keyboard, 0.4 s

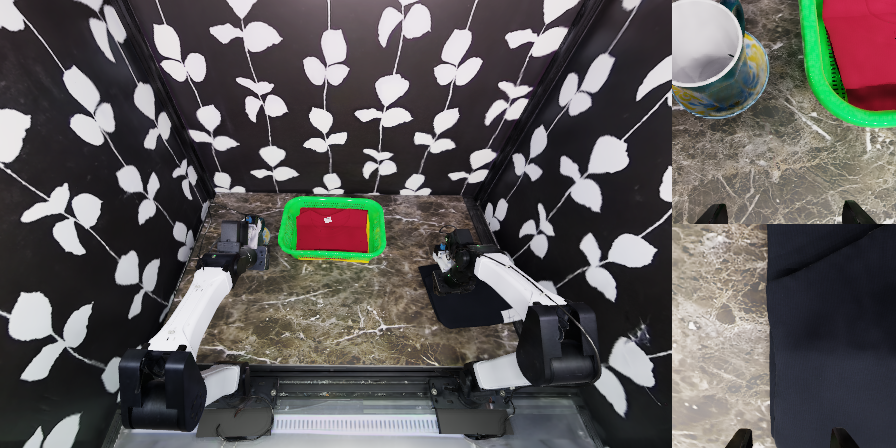R 340 792 391, -2 99 15, 99 0 13, 42. L -227 707 460, 6 78 63, 100 0 -9, 59. Camera 880, 1 77 63, 100 -1 0

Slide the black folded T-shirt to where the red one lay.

R> a1 f47 w8
